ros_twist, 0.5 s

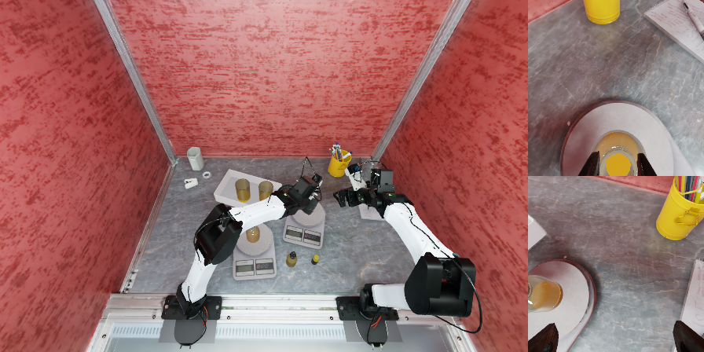R 377 -273 178, 67 26 -69, 36 -93 0, 89. L 373 -137 128, 54 -51 -67, -68 -73 0, 26. Camera -129 55 872, 65 0 -76, 0 -100 0

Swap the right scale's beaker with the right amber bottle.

right_twist: {linear: {x: 0.000, y: 0.000, z: 0.000}, angular: {x: 0.00, y: 0.00, z: 0.00}}
right_gripper: {position: 0.089}
left_twist: {linear: {x: 0.000, y: -0.001, z: -0.001}, angular: {x: 0.00, y: 0.00, z: 0.00}}
left_gripper: {position: 0.012}
